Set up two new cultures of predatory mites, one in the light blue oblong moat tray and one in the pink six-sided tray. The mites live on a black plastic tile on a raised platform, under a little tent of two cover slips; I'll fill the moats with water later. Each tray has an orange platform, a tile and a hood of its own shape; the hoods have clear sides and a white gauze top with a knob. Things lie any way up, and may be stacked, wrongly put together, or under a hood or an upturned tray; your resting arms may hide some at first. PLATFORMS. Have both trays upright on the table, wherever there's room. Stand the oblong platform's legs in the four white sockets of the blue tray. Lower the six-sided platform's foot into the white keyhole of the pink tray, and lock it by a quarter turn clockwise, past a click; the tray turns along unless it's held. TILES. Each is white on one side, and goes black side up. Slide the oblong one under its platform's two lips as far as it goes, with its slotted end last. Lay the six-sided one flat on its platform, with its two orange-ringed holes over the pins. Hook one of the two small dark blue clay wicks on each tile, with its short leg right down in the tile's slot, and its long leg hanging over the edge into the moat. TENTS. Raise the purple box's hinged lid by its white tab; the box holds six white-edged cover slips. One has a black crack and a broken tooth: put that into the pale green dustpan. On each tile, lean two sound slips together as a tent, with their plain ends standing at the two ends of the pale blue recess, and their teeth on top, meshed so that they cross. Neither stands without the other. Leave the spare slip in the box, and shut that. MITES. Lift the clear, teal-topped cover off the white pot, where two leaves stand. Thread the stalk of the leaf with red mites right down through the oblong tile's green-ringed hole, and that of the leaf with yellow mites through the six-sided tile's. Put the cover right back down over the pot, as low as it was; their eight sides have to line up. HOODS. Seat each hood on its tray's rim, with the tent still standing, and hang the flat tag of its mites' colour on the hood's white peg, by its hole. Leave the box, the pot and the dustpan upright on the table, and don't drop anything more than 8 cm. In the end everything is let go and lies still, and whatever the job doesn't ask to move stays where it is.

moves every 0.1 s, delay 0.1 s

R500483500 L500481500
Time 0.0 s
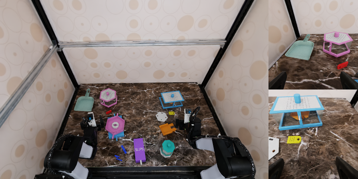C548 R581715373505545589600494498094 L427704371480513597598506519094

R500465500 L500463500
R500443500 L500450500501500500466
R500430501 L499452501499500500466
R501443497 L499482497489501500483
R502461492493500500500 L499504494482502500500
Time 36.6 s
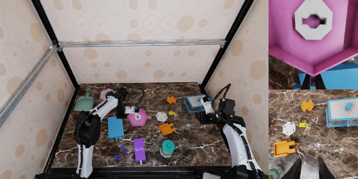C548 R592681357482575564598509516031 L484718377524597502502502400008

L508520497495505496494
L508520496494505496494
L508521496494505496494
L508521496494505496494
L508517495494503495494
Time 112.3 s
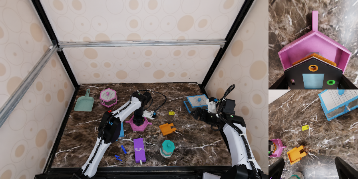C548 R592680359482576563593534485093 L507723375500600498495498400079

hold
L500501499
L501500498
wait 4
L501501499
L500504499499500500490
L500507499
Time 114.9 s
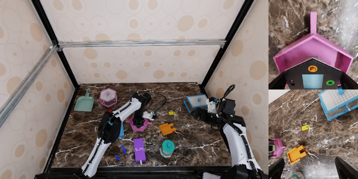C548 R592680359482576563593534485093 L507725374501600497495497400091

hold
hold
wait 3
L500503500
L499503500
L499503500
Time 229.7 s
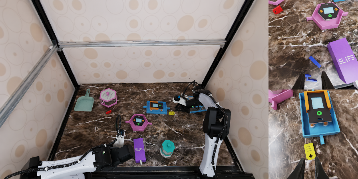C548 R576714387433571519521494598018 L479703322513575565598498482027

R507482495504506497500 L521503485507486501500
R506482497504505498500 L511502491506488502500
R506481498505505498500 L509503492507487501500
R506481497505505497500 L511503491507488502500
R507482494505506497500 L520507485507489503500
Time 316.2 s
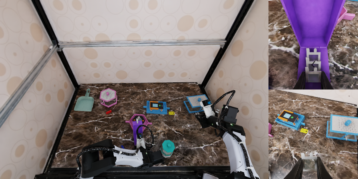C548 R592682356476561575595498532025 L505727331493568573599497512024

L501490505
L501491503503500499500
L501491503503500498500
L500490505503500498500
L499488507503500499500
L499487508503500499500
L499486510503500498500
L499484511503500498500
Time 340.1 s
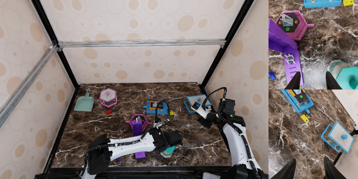C548 R593684354478574564563461567051 L525702332503581558600501493043

L468523506521486499500
L467525507519488499500
L464528507517490500500
L472522507515492501500
L477518508513494502500
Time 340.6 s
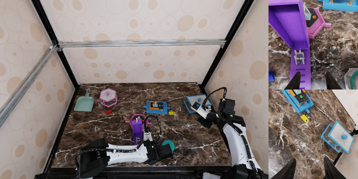C548 R593684354478574564563461567051 L514713330497572570600497507043

L479516509511495503500
L477516509510496504500
L478514509509497505500
L479512509508497506500
L480511508508497507500
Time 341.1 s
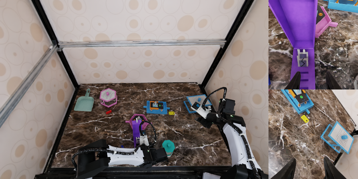C548 R593684354477573564563461567051 L511718330499568573599492509043

L479511508507497507500
L477512508507497508500
L476511508507497508500
L477509508507497508500
L479507508506497509500
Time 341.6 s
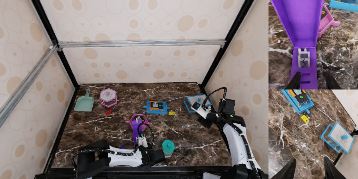C548 R593684354477573564563461567051 L510721330500567574599490509043

L480505508506497509500
L480505508506497509500
L480505508506497509500
L480505507506497510500
L479505507506497510500
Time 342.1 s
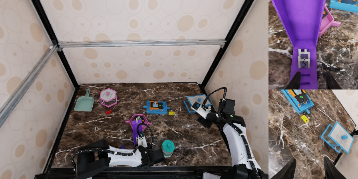C548 R593684354477573564563461567051 L510721331500566575599489510043

L482505506505498509500
L486504504503499508500
L492503502502499506500
L496503501501500504500
L498504500
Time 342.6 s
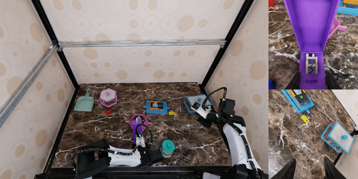C548 R593684354477573564563461567051 L505721333495562578599494512043

L500504499
L500503499
L501502499
hold
hold
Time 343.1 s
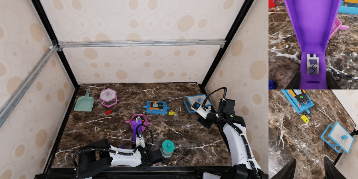C548 R593684354477573564563461567051 L505722333493562578599496512043

L500504502
L500507504
L500510505
L501508504
L502507504
L502506505
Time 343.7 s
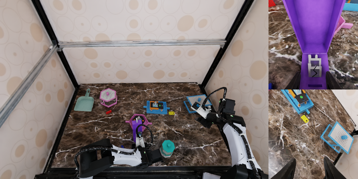C548 R593684355477573564563461567051 L504724334492562578599498511043

L501508506
L501509506
L503506504
L504503502
L504501501
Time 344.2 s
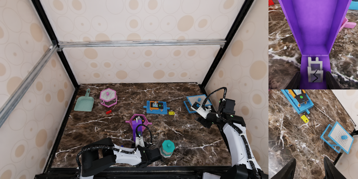C548 R593684355477573564563461567051 L503726336492562578599498511043

L503501501
L503501501
L502501500
L501502499
L501502499
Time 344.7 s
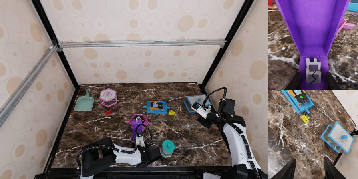C548 R593684355477573564563461567051 L504726336493561579599497511043

L501502499
hold
hold
hold
hold
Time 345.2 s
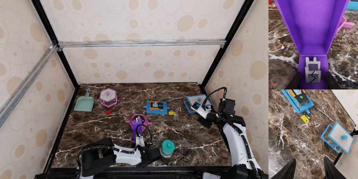C548 R593684355477573564563461567051 L504727336493562578599496511043

L500500500500500500495
L500500500500500500495
L500500500500500500494
L500500500500500500494
L500500500500500500494
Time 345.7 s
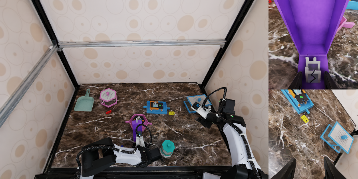C548 R593684355477573564563461567051 L504727336494562578599496511036

L500500500500500500494
L500500500500500500494
L500500500500500500494
L500500500500500500494
L500500500500500500494
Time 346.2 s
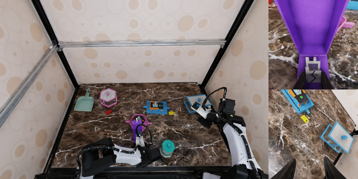C548 R593684355477573564563461567051 L504727336494562578599496511026

L500500500500500500494
L500500500500500500495
L500500500500500500507
hold
hold
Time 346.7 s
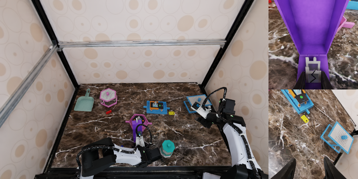C548 R593684355477573564563461567051 L504727336494562578599496511025

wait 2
L500499499
L501498497
L500496500
L499494503
L499492505
L499490507
L499490506
L500491504
L500492503
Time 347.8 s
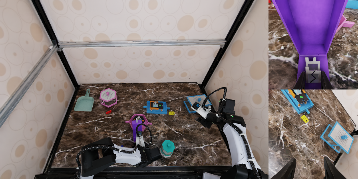C548 R593684355477573564563461567051 L504727336494563578599497510025

L500492503
L499490505
L499489507
L499487509
L498486510
L498484511
L499483511
L500483510
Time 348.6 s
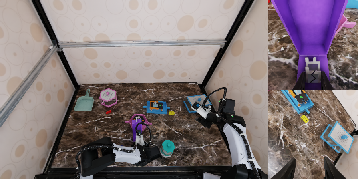C548 R593684355477573564563461567051 L504727337494564577599498510025

L500483508503499499500
L501483508503499498500
L501483507503499498500
L501483507503499498500
L503484505504499498500
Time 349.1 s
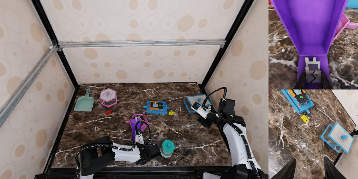C548 R593684355477573564563461567051 L503727338492565576599499511025

L506485503504500497500
L508488502504500497500
L505494501503500498500
L501506497
L498513495498501502500
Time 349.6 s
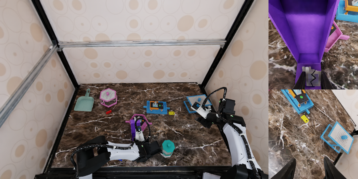C548 R593684355477573564563461567051 L504720341494561579599494512025

L497513495498501502500
L496513496497500502500
L496512497497500503500
L497510498498500502500
L498507498
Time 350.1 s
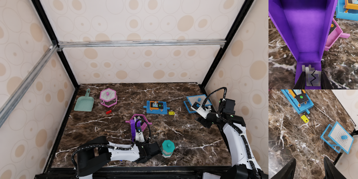C548 R593684355477573564563461567051 L504721340493561579599495512025

L498504498
L500502499
L501502499
hold
hold
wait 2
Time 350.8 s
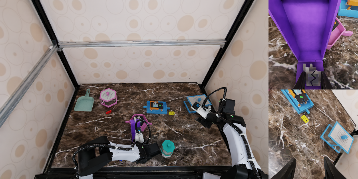C548 R593684355477573564563461567051 L503723340493562578599496512025

hold
L500490498
L500480496
L501470491
L503460488
L500460491501499497500
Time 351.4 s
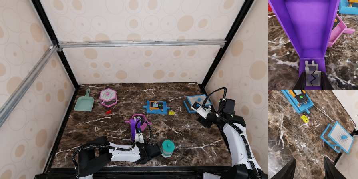C548 R593684355477573564563461567051 L503721338492563577599499511025

L492467495500498498500
L476475500498497500500
L467477503497496500500
L458479507496496499500
L452482511495496500500
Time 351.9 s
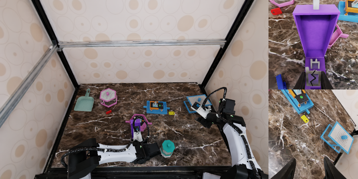C548 R593684355477573564563461567051 L499712336492564576599496514025

L452486512494497501500
L468490508495499502500
L471491509495500501500
L468493512495501501500
L460492516494500500500
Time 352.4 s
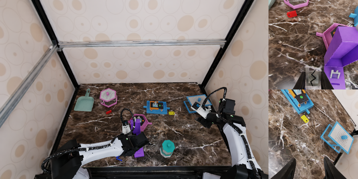C548 R593684355477573564563461567051 L484709341487569571598497520025

L471490514497500499500
L476490515498502498500
L474493516498503498500
L465493521497501498500
L476491517499502497500
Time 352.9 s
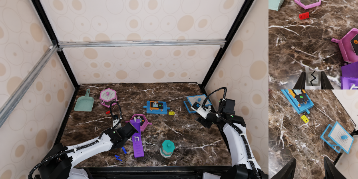C548 R593684355477573564563461567051 L469708347484574565597499525025

L480490518500504497500
L478492520500504497500
L469492525501503496500
L478490521502503497500
L481490521503505497500
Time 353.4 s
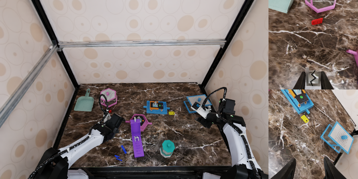C548 R593684355477573564563461567051 L454709355482578561595499530025

L481489525504505496500
L472489530504504496500
L479489525505504497500
L482490526505505497500
L481490530505505498500
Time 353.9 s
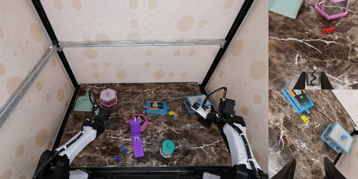C548 R593684355477573564563461567051 L444709360484579559595497530025

L473490536506504497500
L480486532507504498500
L482481536510505498500
L480480540511505498500
L473481545511504498500
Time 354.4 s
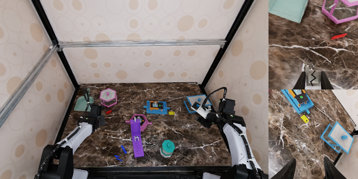C548 R593684355477573564563461567051 L435712367486581557595496529025

L479481537510504499500
L481480538511505500500
L478480541512505501500
L471481546513504501500
L476480539512503501500
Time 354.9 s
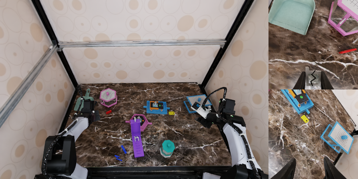C548 R593684355477573564563461567051 L425714377488580559595494529025

L477479540513504502500
L476478543514504502500
L470480549514504503500
L474480539513503503500
L476480541514503504500
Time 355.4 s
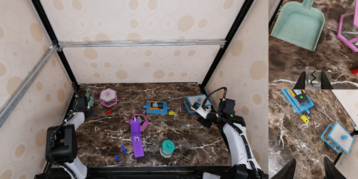C548 R593684355477573564563461567051 L413716389487578562595493529025

L476479544514504504500
L471481551515503505500
L474480541514502504500
L476481541514502505500
L476480545514503506500
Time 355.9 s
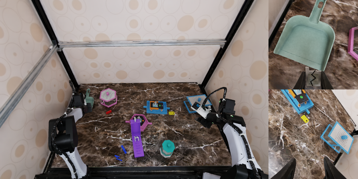C548 R593684355477573564563461567051 L407719398486575565596493528025

L473481552515503507500
L475484550514502507500
L479484544514502507500
L485480535513502506500
L488480530512502505500
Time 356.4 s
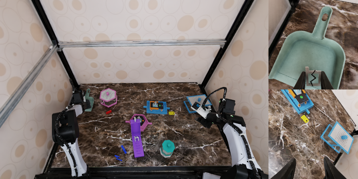C548 R593684355477573564563461567051 L401724411484570569596495526025

L489481527512501505500
L490484524511501505500
L491487520510501504500
L492486517510501504500
L493484517510501503500
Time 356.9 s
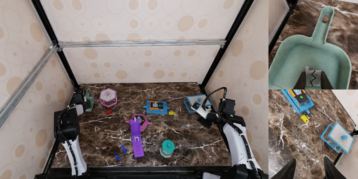C548 R593684355477573564563461567051 L400727414484569571597496526025

L493485516510501503500
L494488514509501503500
L494490513508501503500
L494489512508501503500
L494488511507501503500
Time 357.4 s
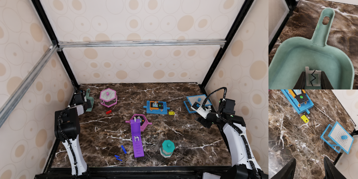C548 R593684355477573564563461567051 L399728416484567572597496526025

L495488510507501503500
L495488509506501502500
L495488509506501502500
L495488509506501502500
L495489508506501502500
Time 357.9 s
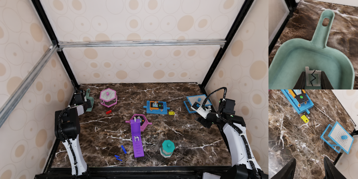C548 R593684355477573564563461567051 L399727417483566573597496525025

L495490506505501502500
L496492504503500501500
L498495502
L501497501
L501498501
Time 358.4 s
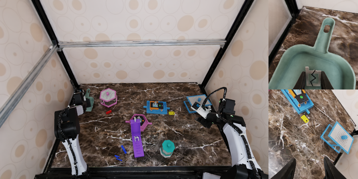C548 R593684355477573564563461567051 L398725418482562576597497525025

L501498501
L501497501
L501498501
L501498501
L501498501
L500498501
L500498501
L500498501
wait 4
L500500499500500500520
L500500499500500500520
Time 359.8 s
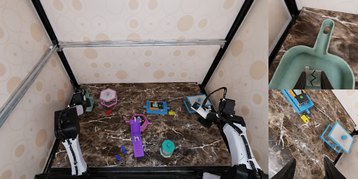C548 R593684355477573564563461567051 L398725419482562576597497525028

L500500500500500500512
hold
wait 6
L500496501
L500492502501500501500
L500488500
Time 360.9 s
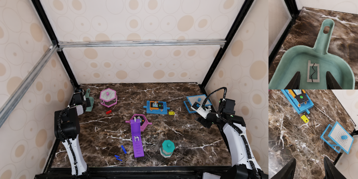C548 R593684355477573564563461567051 L398725419482562576597497525044

L501485497
L503477488
L505467481501500500500
L508465477
L511470478499500500500
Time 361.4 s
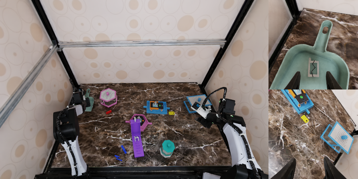C548 R593684355477573564563461567051 L398718415482562577597497525044

L522480477495501499500
L533488475492501498500
L532494478492501498500
L532492476491500498500
L530490475491498498500
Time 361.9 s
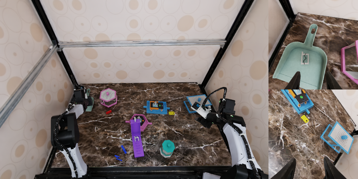C548 R593684355477573564563461567051 L408711411486565575598496521044

L532488471490498498500
L525490476492498499500
L525489476492498499500
L525489475491497499500
L530485473490497499500
